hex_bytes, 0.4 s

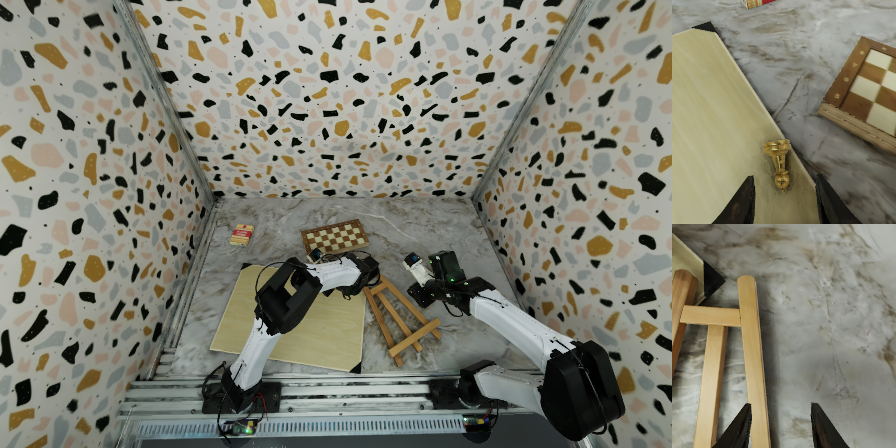R 264 797 398, -26 85 46, 83 -5 56, 42. L -46 834 466, -61 59 52, 64 -3 77, 41. Camera 888, 2 77 63, 100 -2 0

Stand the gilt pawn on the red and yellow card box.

7FA7617FC87E72F7979018047FC80280A7FF7FC946
